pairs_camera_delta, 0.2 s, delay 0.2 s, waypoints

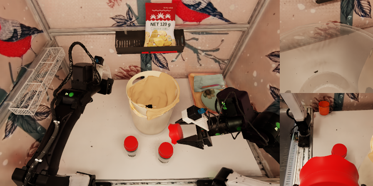R 137 133 532, -86 28 43, 7 -77 63, 64. L -167 -61 721, 18 -32 93, 96 25 -10, 74. Camera 876, -2 -64 -77

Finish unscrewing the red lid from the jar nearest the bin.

R: position x=-16 y=+16 z=-1 rotation rx=-13.8 ry=-4.4 rz=+6.4 grip=-10 | L: position x=-33 y=+31 z=+40 rotation rx=+1.3 ry=-1.1 rz=-7.8 grip=-10
